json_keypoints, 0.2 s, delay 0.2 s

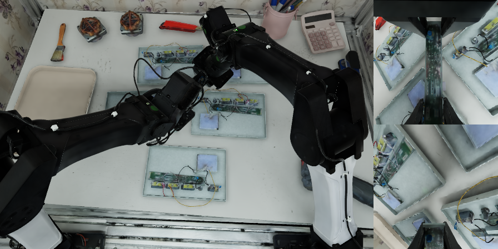R 451 -37 74, 25 32 -91, -60 -69 -41, 23. L 369 30 81, 65 -12 -75, -59 -70 -40, 23. Camera 5 -5 718, 42 1 -91, 0 -100 -1
{"right": {"points": [421.7, -75.5, 184.2, 464.1, -22.0, 83.2, 438.5, -51.7, 65.8]}, "left": {"points": [291.0, 44.3, 171.4, 356.2, 15.5, 72.6, 381.4, 45.5, 89.7]}}

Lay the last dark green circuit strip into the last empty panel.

{"right": {"points": [422.3, -75.3, 185.4, 463.1, -23.9, 83.3, 441.6, -48.9, 68.6]}, "left": {"points": [285.5, 48.8, 177.7, 345.8, 14.0, 75.5, 380.8, 55.9, 99.3]}}
